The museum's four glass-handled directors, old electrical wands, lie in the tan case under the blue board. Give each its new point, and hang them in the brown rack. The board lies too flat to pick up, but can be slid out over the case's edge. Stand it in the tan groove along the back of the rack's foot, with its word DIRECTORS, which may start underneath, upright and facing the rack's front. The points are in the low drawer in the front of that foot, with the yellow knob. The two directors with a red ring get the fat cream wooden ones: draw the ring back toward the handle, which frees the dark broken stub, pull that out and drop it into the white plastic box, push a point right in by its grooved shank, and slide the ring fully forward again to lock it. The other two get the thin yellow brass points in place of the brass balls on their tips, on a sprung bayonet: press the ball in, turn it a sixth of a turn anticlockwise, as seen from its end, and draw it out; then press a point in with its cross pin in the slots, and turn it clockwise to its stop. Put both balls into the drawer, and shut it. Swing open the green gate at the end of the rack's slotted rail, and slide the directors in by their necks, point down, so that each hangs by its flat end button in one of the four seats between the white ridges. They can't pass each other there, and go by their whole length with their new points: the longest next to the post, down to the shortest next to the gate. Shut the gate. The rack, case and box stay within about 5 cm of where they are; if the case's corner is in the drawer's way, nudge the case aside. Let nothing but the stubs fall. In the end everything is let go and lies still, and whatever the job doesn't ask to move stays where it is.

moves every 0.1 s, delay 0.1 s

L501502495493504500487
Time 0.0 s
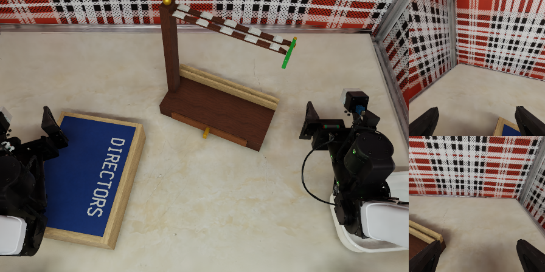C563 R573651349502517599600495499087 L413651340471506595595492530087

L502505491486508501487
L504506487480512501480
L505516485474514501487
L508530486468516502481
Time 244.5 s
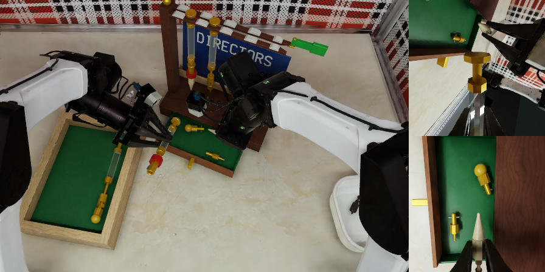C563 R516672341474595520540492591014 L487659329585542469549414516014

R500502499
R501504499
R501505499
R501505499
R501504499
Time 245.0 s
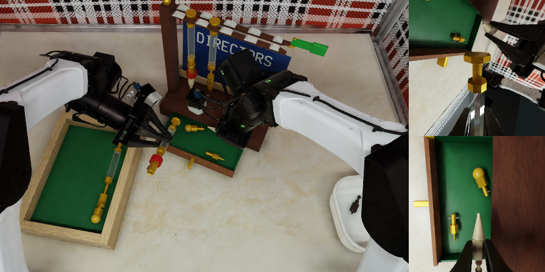C563 R516672341474594520540491591014 L487659329585542469549414516014

R500503499
hold
hold
R495501500499492499500 L486499500500494499490
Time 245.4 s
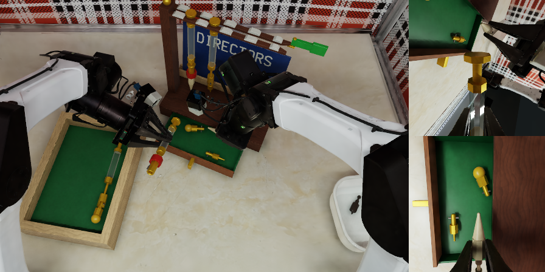C563 R516673341474594520540491591014 L487659329585542469549414516014

R490501500499485499500 L472498500499489499490
R485500501499479499500 L460496499498484498490
R481502502498476499500 L457492502498482498490
R481505499497474498500 L460490502499482497490
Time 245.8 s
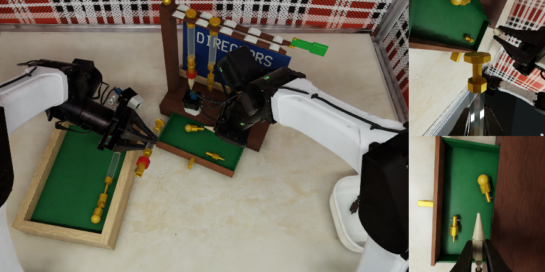C563 R513671342470594518526490596014 L476660329588543480546415525014

R481507496496473498500 L463491501498482497490
R481507494496473498500 L477493499499488496490
R481507493496473498500 L491494499499494496490
R482508492496473497500 L502495499500499496490
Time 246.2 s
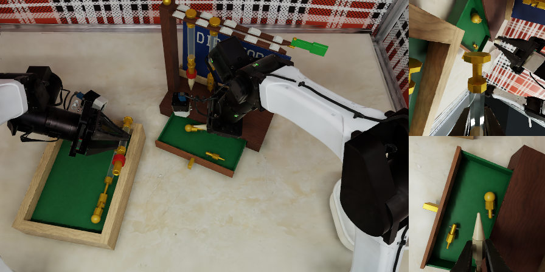C563 R508670344468594511505490599014 L465659329590543494542415532014

R483509493496473498500 L506495497499500496490
R485510494496475498500 L506496497499500496490
R487512494496476498500 L506495497499500496490
R489515495496479498500 L505496496499500497490
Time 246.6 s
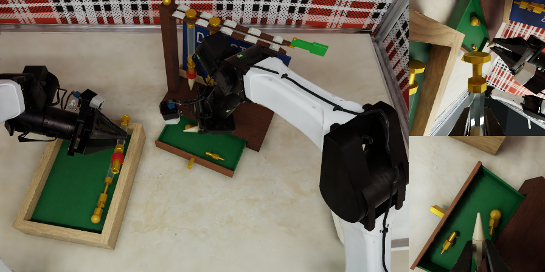C563 R502671343467594502480491598014 L465658330591542495541415533014

R491519495497482498500 L504497497
R495525495496488498500 L502497498
R498528495496492498500 L501498500
R499528496496495499500
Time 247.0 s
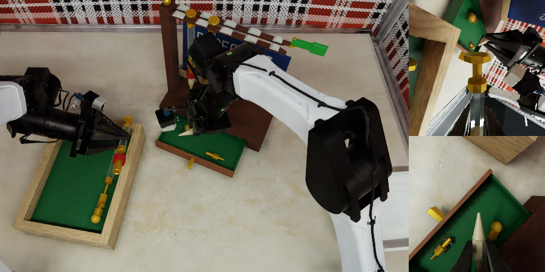C563 R500674343468595497465491593014 L466658329592540495539414534014

R499527496496497499500
R500523495496498498500
R500523495496499498500
R501523494496499498500
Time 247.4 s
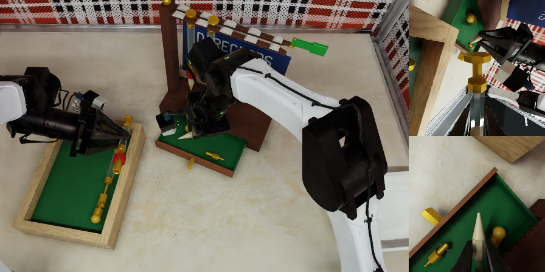C563 R499678343467594497463490592014 L466657329592540495539414533014

R501525494496499498500
R501523494495499498500
R501522494496499498500
R501523494495499498500
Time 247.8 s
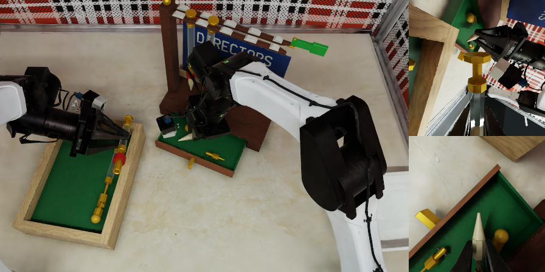C563 R499680343467594497463490592014 L466657329592540495539414533014

R501521493495499498500
R501518494495499498500
R502516493495500498500
R502516493495500498500
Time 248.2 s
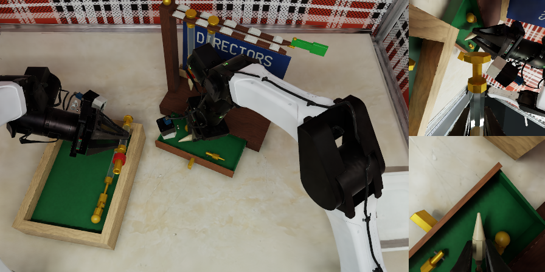C563 R499682344467594497463490592014 L466657329592540495539414533014

R502516493495500498514
R502515493495500498511
R502513494496500498506
R502509495497500498500
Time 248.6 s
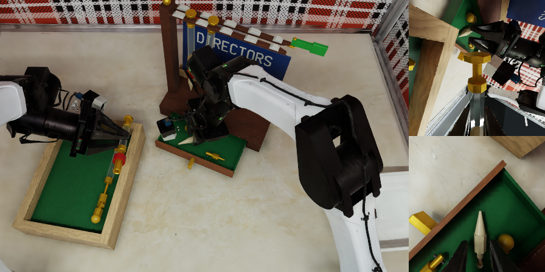C563 R499684343468594495462492592025 L466657329592540495539414533014

R501504497
R500501498
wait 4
R500491499
R500481499
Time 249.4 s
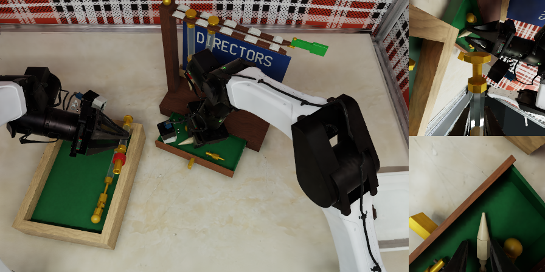C563 R500686342469595493462494592025 L466657329592540495539414533014

R499472500499505499500
R497465503499510499500
R496468504498516498500
R497473503497521497500
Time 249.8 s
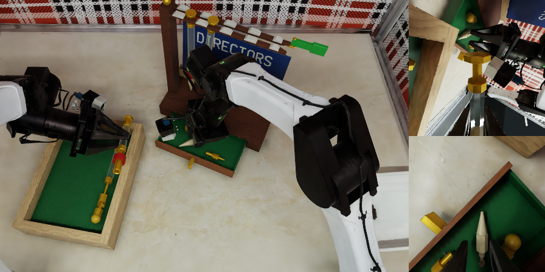C563 R499681341470595491468499595025 L466657329592540495539414533014

R498479503497525496500
R499483503497527495500
R499483505497528495500
R498482506498529495500
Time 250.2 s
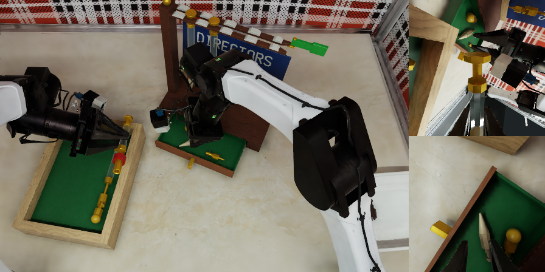C563 R498679340473596491487506599025 L466657329592540495539414533014

R498482508498529496500
R499485507498530495500
R500486506498530495500
R500488506498530495500
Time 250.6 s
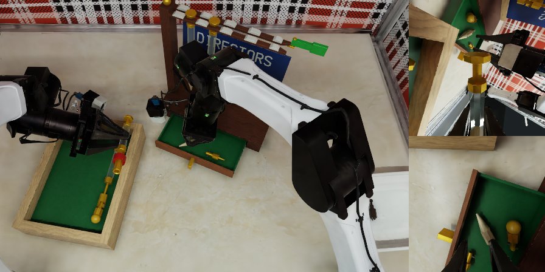C563 R498677340476597493517511598025 L466657329592540495539414533014

R500489506498530496500
R499489507498530496500
R499489507499530497500
R499490507499530497500
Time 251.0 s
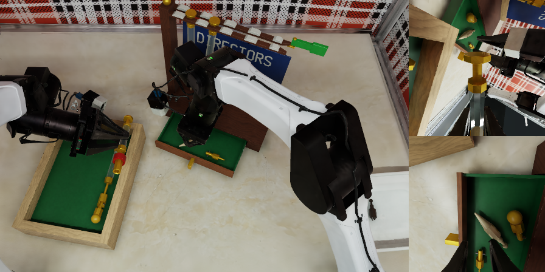C563 R498676339479598493540515591025 L466657329592540495539414533014

R500492506499530497500
R500492506499530497500
R501492506500530497500
R501492506500530498500
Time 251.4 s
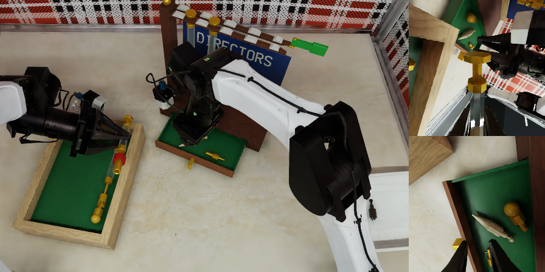C563 R497676338481598494563517576025 L466657329592540495539414533014

R502492505500530498500
R502492505501530498500
R502490505502531498500
R501487506503531499500
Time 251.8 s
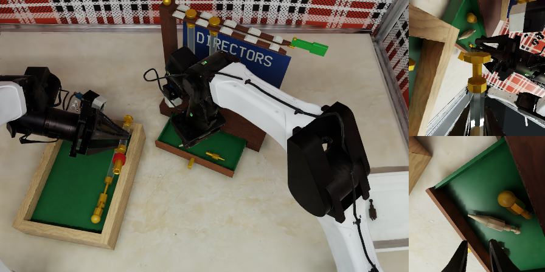C563 R498678337484599494582517555025 L466658329592540495539414533014

R501485508504531500500
R500481509506531500500
R500479511506531501500
R499478511507530501500
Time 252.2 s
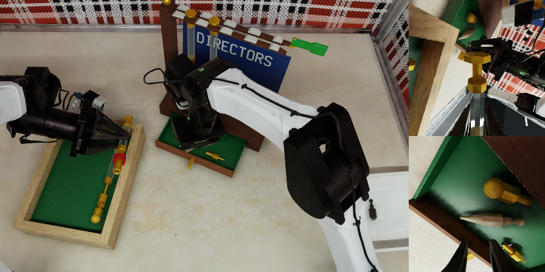C563 R499681335487599494595514526025 L466658329592540495539414533014

R500479511507530501500
R501480511506531500500
R501480511506531500500
R501480512506531501500
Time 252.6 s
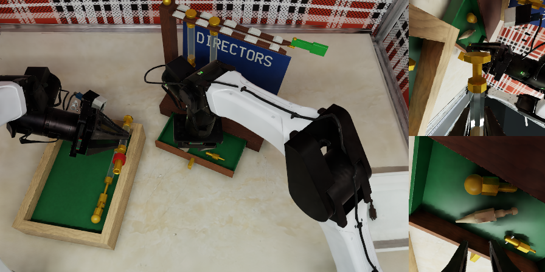C563 R499681335488599496599512503025 L466658329592540495539414533014

R501480512507531501500
R501480512507531500500
R501480512507530500500
R501480513506530500500
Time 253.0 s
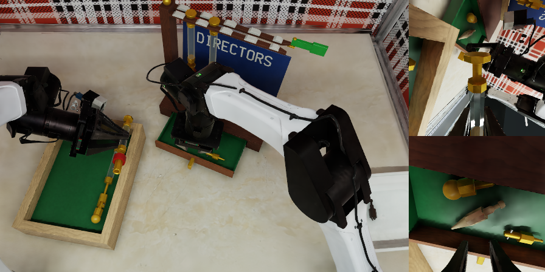C563 R499681335491600498596508472025 L466658329592540495539414533014

R501480515507531500500
R501480515506531500500
R501480516506531500500
R501482516506531500500
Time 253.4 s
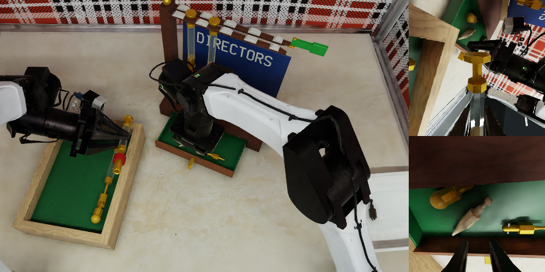C563 R499680336492600500584507446025 L466658329592540495539414533014

R502486515505531499500
R503489514504531498500
R503490515504530498500
R504494514503530497500
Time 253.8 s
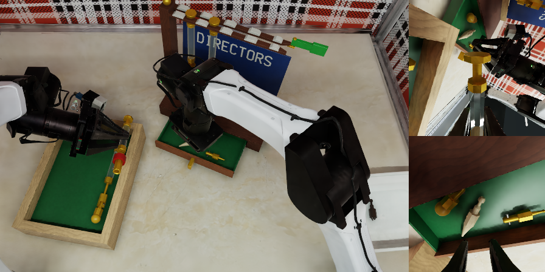C563 R499678337492600503569508428025 L466658329592540495539414533014

R505497512502530496500
R506497512502531496500
R506496511503523497500
R506494509503515497500
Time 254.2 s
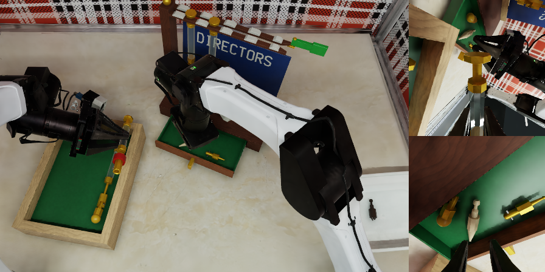C563 R499679339494600503547505412025 L466658329592540495539414533014

R506494509504508497500
R505494510504505497500
R505494510505503497500
R505494510505503497500
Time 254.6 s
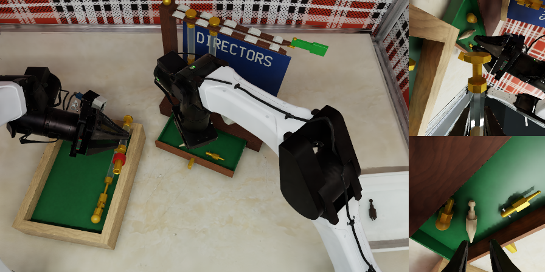C563 R499679339495600503540504408025 L466658329592540495539414533014

R505495508504502498500
R503496506503501499500
R502497504
R501497503
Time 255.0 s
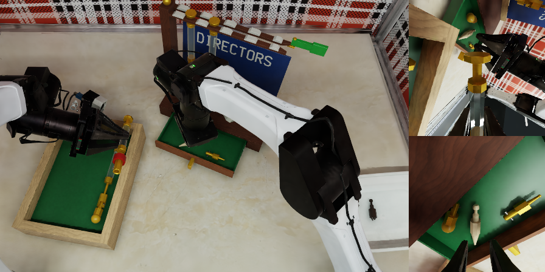C563 R500678341497600506538506408025 L466658329592540495539414533014

R500497502
R499497501
R499498500
R498498500
R499498501
R499498501
R499498500
R498498500
R499498500
R499498500
hold
R499498500
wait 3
R500505501500502500500
R500510503500503500500
R500511502500503500500
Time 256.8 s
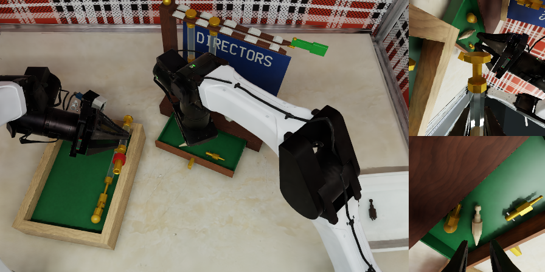C563 R499678341497600507538508408025 L466658329592540495539414533014

R500515501
R502518500
R503521498498502498500
R504523497497501498500
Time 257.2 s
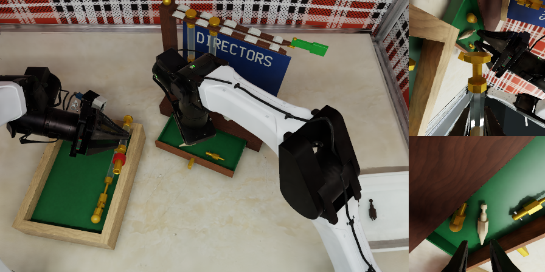C563 R498679343495599509537510408025 L466658329592540495539414533014

R504524497497501498500
R504525497497501498500
R504525497497501498500
R504523497497501497500
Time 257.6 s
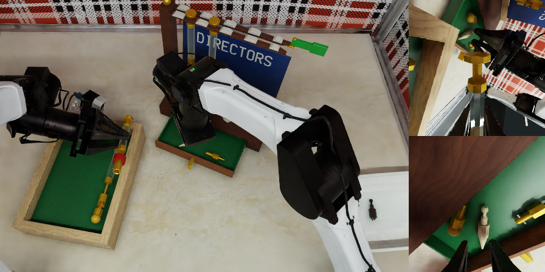C563 R498681343495599510537511408025 L466658329592540495539414533014

R504521497497501497500
R505520497496501497500
R505520496496501497500
R505520496496501497500
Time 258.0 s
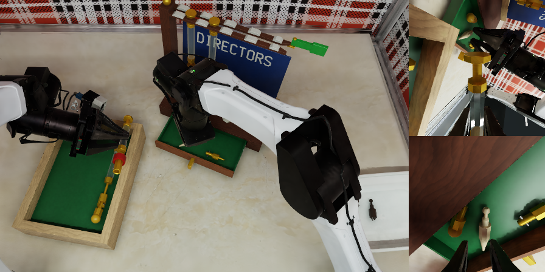C563 R498681343494599510537511408025 L466658329592540495539414533014

R505520496496501497500
R505518496496501497500
R505513496497501498500
R503506498
